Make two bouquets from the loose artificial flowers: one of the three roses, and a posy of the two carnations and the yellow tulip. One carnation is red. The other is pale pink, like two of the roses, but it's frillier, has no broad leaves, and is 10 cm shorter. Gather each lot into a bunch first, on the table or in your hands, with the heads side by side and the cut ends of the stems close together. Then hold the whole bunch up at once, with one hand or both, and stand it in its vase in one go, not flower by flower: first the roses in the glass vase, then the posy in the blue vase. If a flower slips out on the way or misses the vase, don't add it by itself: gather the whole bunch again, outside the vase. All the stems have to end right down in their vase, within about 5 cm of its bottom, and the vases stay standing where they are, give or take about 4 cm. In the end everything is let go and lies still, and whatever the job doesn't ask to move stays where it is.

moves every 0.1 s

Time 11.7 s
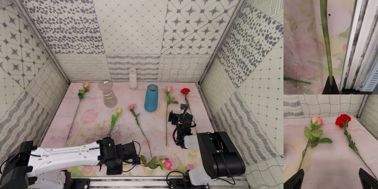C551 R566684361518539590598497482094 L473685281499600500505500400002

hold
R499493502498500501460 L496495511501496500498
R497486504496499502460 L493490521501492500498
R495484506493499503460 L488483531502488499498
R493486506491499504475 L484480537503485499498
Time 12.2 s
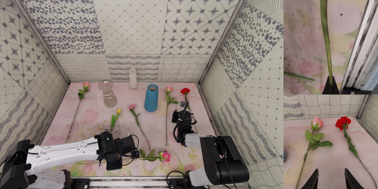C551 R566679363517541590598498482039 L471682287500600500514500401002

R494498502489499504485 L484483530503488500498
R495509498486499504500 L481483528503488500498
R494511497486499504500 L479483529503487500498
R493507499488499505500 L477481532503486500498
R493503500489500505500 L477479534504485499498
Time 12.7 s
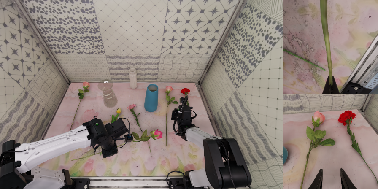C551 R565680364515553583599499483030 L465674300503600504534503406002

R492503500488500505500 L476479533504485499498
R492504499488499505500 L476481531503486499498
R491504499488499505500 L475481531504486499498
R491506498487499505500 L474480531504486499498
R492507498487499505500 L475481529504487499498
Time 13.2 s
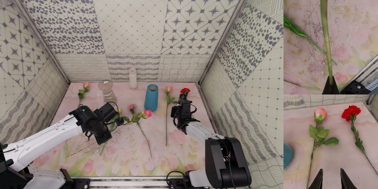C551 R563679366511563577599502484030 L456666313504599510554506416002

R491507498486499505500 L474480529505487499499
R491508496485499505500 L473480529505486498499
R492507496486500505500 L474481528505487499498
R492507496486500505500 L473481529506486498499
R493508495486500504500 L473482530506486498499
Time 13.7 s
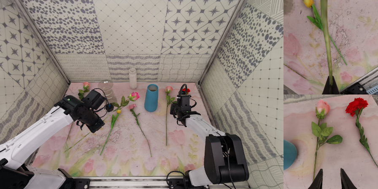C551 R561678367508572569599505484030 L446657325505598517571508430002

R493508495486500504500 L473484529505486499498
R493508495486499504500 L472485531505486499499
R493507495485500505500 L471488532504486499499
R493507495486500505500 L471492532502485499499
R494507494486500504500 L470497533500485499498
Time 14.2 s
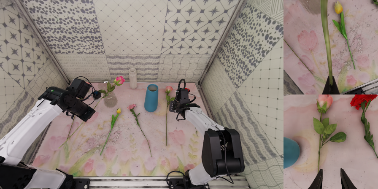C551 R559678369504580559598507484030 L434649336504597525584511447002

R494508492485500504500 L470499534499485499499
R494508493485500504500 L469500534499485499499
R494507493485500504500 L469505534498484499499
R494506492485500505500 L469508533497484498499
R494506491485500504500 L470511532496484497499
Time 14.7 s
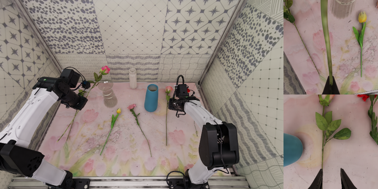C551 R556678369500587549598509484030 L420647349499597526594510466002

R493504491485500505500 L470516532495484497499
R493504490485501505500 L470520531493484497499
R493503490485501505500 L471523529493485496499
R493504489485501505500 L470527527492485496499
R493504489484500505500 L470530523491485496499
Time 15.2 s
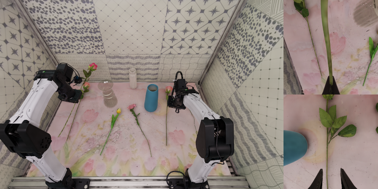C551 R554676370495592538598512483030 L408652360497598519599506486002

R493504488484500505500 L471530522491485496499
R493510489486500504500 L471535520491485496499
R494516490487501503500 L471538517490485496499
R494521491488501503500 L470540516490485496499
R496517493491501502500 L472542513490486496499
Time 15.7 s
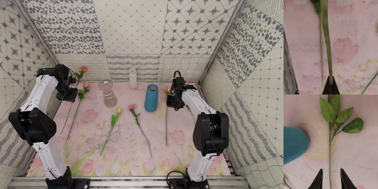C551 R552679369491596528597514482030 L396663368496599510600503505002

R497510493494501502500 L476541509491487496499
R498504494496501501500 L481538506492489496499
R498504494496501501500 L485533506493491496499
R499504494496501501500 L490524505495494497499
R499504494496501501500 L492523503496496497499
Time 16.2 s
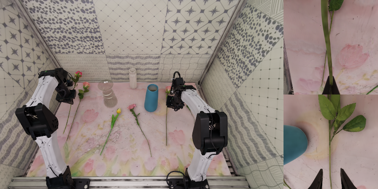C551 R552680369491596526597514481030 L389672371498600503599502516002

R499503495496500501500 L494523500496497497499
R499503496497500500500 L494525500496497498499
R500502498 L494528500495497498499
L494530500495497498499
L494531500495497498499
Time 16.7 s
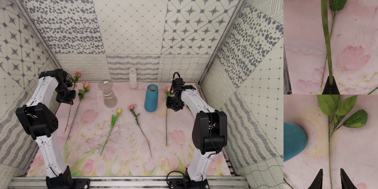C551 R551681367490597523597514481030 L388674371498600503598501519002

L493531500495497498499
L494530500495497498499
L495527500495498498499
L496524499495498498499
L496522498496499498499
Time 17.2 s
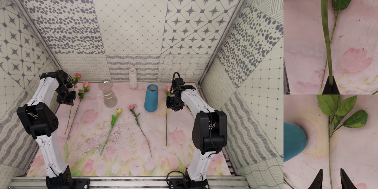C551 R551681367490597523597514481030 L387677371499600501598501520002

L496521498496499498499
L496520498496499498499
L497517499497499498499
L499512499
L501505499
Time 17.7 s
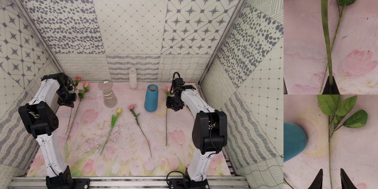C551 R551681367490597523597514481030 L386682371500600498598500522002

hold
hold
hold
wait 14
R497512503 L500513498
R495523506 L500527496
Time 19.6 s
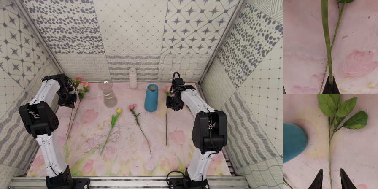C551 R551682369490597524597515481030 L387685369501600496598500522002

R493535508 L499532497
R492543506499499501500 L497527505504499502498
R492541503 L495515512507499502498
R494535504 L495511513507500502498
R494526504 L496507509505500502498
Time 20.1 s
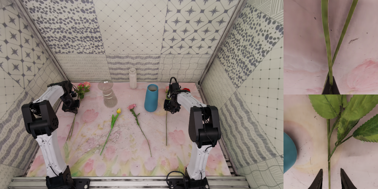C551 R550695372490597523597514481030 L387697368502600495598500522002

R494522503 L496506506504500502498
R495518500 L497504504503500501498
R496516497 L497504504
R497513496498500500495 L497504504502500501528
R497512494498500500495 L497504504501500501528
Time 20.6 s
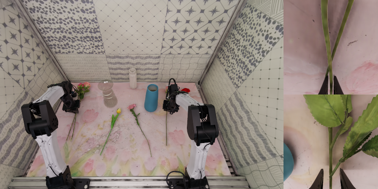C551 R549699374490596525597515482027 L387697369502600497598499522019

R497510493 L496509502501499502519
R497509493 L496514501
R497508492497500500474 L496518501
R497508491497500500474 L496521500
R498508491497500500492 L497523500
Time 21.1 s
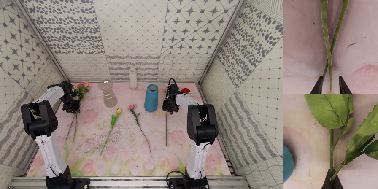C551 R549700375490596526597515482004 L387698369501600499598499522029

R498508491497500500500 L497525499
R498508491497500500500 L497526499
R498507492497500500500 L497526499
R498501492497500500497 L497518501
R498495492497500500497 L497513502
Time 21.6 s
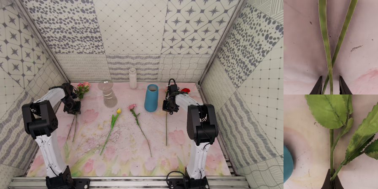C551 R549700375490596526597515482004 L387701369501600499598499522029

R498483492497500500497 L497513501499500501471
R499470493 L497513502499500501471
R499456493 L497513500498500500489
R500444494 L497513500498500500495
R500447496 L497513500
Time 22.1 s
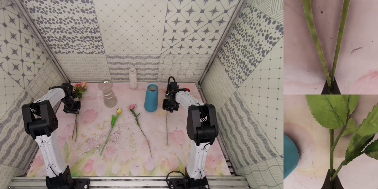C551 R548694373490597521597514481004 L387701369501600500598499522004

R500456498 L498513500
R500468498 L498513499
R500477498 L498508499
R500478501503500500497 L498504499
R500477503504500501497 L498496499
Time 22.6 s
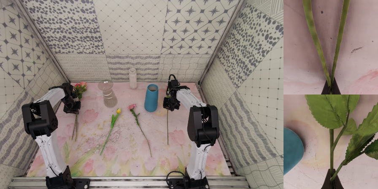C551 R548690371490598519597513481004 L387701369501600500598499522004

R500477504505500501497 L498487500
R500479505505500501497 L498477500
R500483504504500501497 L498469499
R500491503 L498468499
L499476498
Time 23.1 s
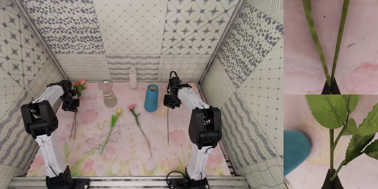C551 R548684373490597524597515481004 L387695370501600499598499522004

R500503499 L499477497
R501503499 L499477497
R501503500 L498476499
R501503500 L498476501
R500503500 L498477500
